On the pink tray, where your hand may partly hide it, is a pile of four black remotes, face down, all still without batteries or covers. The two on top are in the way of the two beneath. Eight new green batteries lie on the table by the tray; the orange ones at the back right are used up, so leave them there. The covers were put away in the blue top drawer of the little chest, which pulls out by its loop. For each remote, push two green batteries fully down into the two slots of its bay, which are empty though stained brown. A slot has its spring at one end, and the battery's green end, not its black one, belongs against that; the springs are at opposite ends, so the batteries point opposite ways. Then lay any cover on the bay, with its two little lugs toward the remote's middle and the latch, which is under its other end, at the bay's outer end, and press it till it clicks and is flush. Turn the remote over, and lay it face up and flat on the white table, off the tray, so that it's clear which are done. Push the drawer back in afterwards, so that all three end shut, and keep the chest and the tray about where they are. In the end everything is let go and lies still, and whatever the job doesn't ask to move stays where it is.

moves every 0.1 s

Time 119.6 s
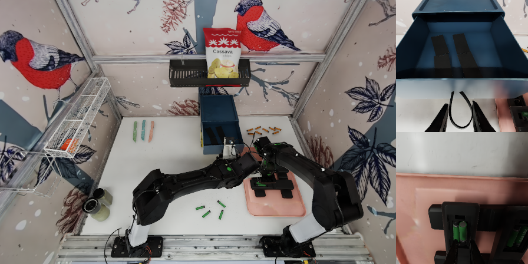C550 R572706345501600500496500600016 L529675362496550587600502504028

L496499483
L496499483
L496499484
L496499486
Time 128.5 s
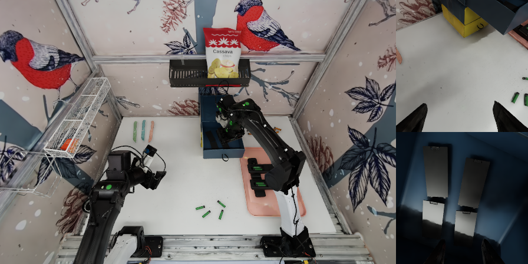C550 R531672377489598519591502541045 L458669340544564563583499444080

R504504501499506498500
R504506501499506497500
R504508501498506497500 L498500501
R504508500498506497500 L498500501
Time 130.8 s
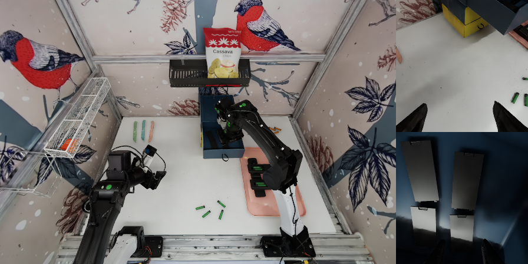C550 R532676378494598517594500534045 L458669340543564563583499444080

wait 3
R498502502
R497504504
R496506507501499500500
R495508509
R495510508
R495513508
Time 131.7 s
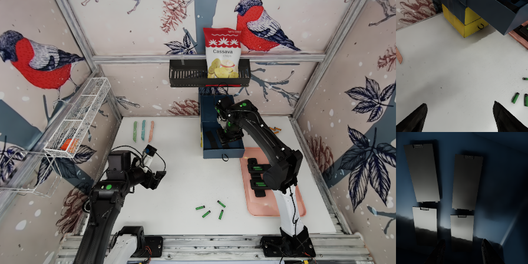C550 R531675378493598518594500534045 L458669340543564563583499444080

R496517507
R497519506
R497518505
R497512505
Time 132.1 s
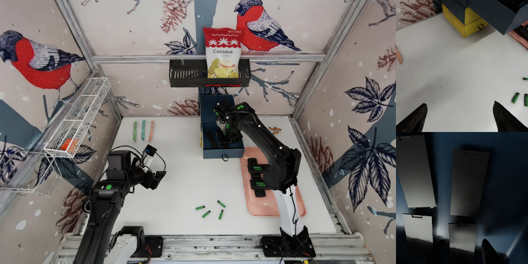C550 R531680378495599516594499534045 L458669340543564564583499444080

R497507505503500501500
R497502505503500502500
R497500506503500502500
R497501505
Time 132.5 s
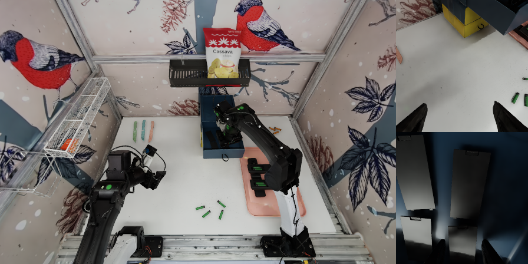C550 R531681378494598517594500534045 L458669340543564564583499444080

R497503504
R498503504
R498502503
R499502502
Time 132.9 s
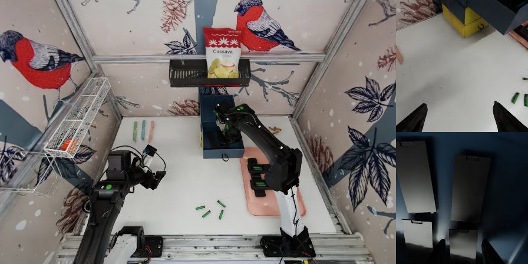C550 R530681379493598519594500534045 L458669340543564564583499444080

R499502501
R500502500
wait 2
R500503500
R500505500
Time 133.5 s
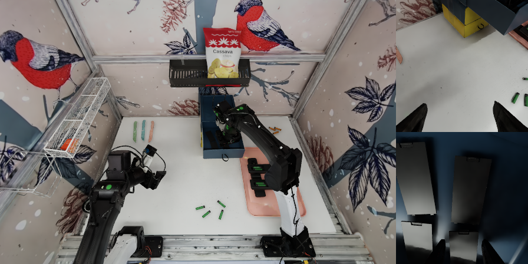C550 R530681379493598519594500534045 L458669340543564564583499444080

R500504500500500499478
R500503500500500499478
R500503499500500500487
R500503499499499500494
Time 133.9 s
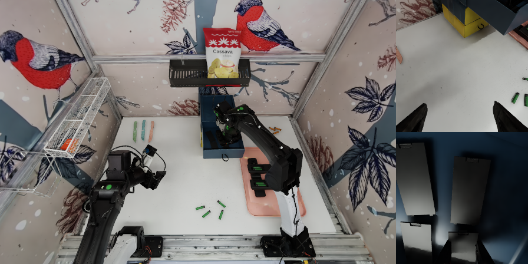C550 R530681380493598520594500534030 L458669340543564564583499444080

R500503499499499500494
R500504499499500499494
R500495499501499500504
R501486499502498501500
R502468500506496503500
R503450500510494505500
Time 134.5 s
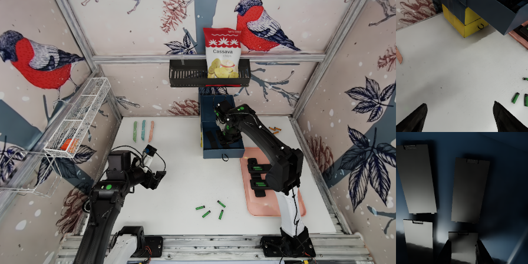C550 R530679380492597521593500536030 L458669340543564564583499444080

R507439498512492506500
R513436495512491506500
R525446489509488503500
R534458486506485500500
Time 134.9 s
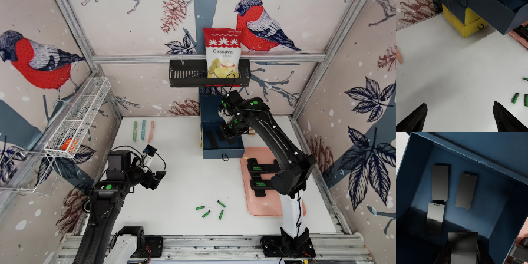C550 R533662379485594532590500544030 L458669340543564564583499444080

R542474482502483497500
R544486479500482495500
R538494479498482495500
R536499479498481495500
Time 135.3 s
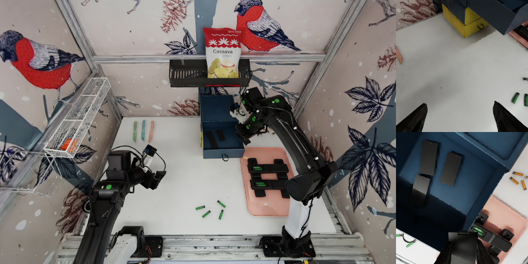C550 R547658374485594530583495556030 L458669340543564564583499444080

R535501478498480496500
R534503478498480496500
R531506478499479497500
R529511477499478497500
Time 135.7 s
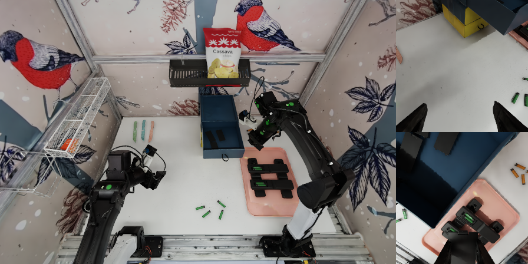C550 R559661367486596523572494569030 L458669340543564564583499444080

R525513479499480498500
R521516482501480499500
R518520484502480500500
R517523483501479501500
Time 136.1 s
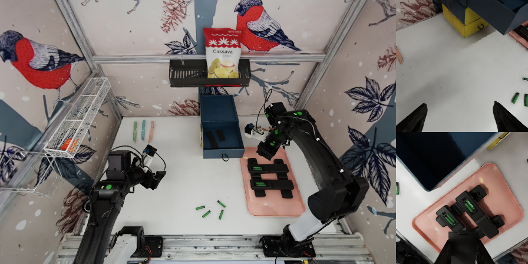C550 R568669359487598516558495581030 L458669340543564564583499444080

R516524484502480501500
R515525485502479501500
R515526484502479501500
R515526484502479501500
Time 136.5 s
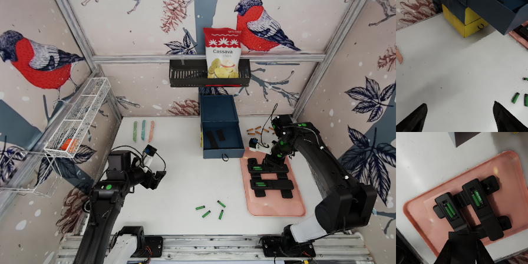C550 R575679352486598510543497590030 L458669340543564564583499444080

R516527484501480501500
R515527483501480501500
R508531485501478501500
R501532487501478501500
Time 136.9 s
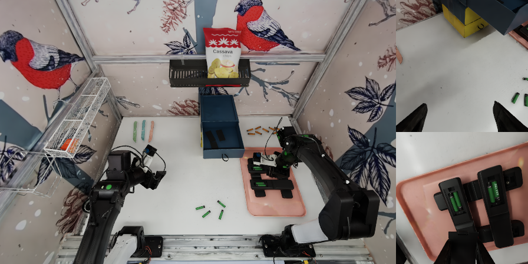C550 R580690345486599505526499597031 L458669340543564564583499444080

R496528492502480501500
R490522498503483502490
R487516502503486502490
R484513503503489502504
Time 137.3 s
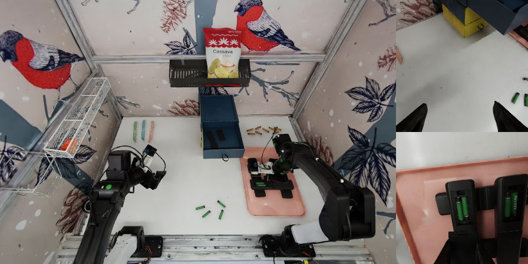C550 R578698343486599504510497599031 L458669340543564564583499444080

R486512502501491502500
R488512500500493502500
R490511499499494502490
R491510499498495502490
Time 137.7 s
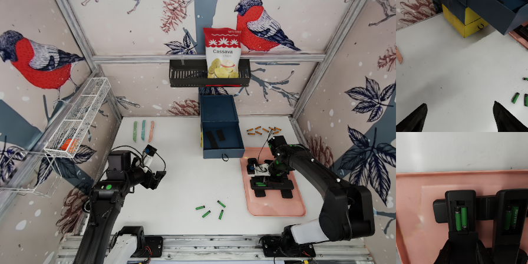C550 R576701344486599505503495600031 L458669340543564564583499444080

R491510498498496502504
R491510498498496502500
R492510496497496501500
R494507497497497501500
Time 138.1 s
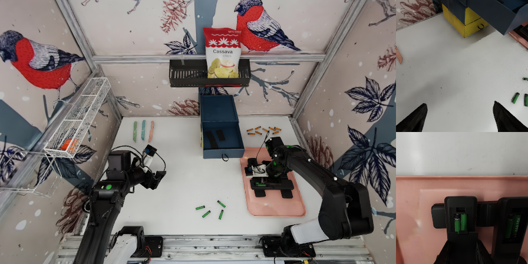C550 R574703344486599505500495600031 L458669340543564564583499444080

R496505497497498501500
R497504496497498501500
R498504496497499501490
R498503496497499501504
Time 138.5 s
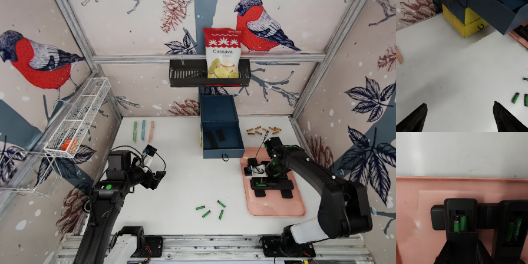C550 R573704344486599505499495600031 L458669340543564564583499444080

R498502496
R498501498
R498500498499500501490
R499500498
